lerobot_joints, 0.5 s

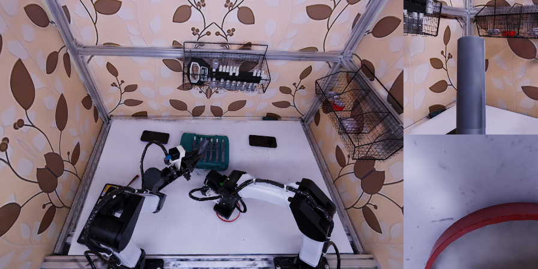R joints 52 109 73 -54 -3 -3, 200 -30 28, -5 2 -100, 81 -58 -6, 3. L joints -19 94 28 84 36 -12, 334 79 254, 51 -82 25, -85 -53 1, 13. Camera -107 92 909, 63 -3 -77, -2 -100 3
{"right_j1.pos": 52.1, "right_j2.pos": 109.5, "right_j3.pos": 73.2, "right_j4.pos": -54.4, "right_j5.pos": -3.1, "right_j6.pos": -2.7, "right_grip.pos": 3, "left_j1.pos": -18.7, "left_j2.pos": 94.0, "left_j3.pos": 28.5, "left_j4.pos": 83.9, "left_j5.pos": 35.7, "left_j6.pos": -12.5, "left_grip.pos": 14}

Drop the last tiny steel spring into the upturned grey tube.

{"right_j1.pos": 46.4, "right_j2.pos": 93.0, "right_j3.pos": 70.9, "right_j4.pos": -44.8, "right_j5.pos": -12.0, "right_j6.pos": -4.2, "right_grip.pos": 0, "left_j1.pos": -18.7, "left_j2.pos": 94.0, "left_j3.pos": 28.5, "left_j4.pos": 83.9, "left_j5.pos": 35.7, "left_j6.pos": -12.5, "left_grip.pos": 0}
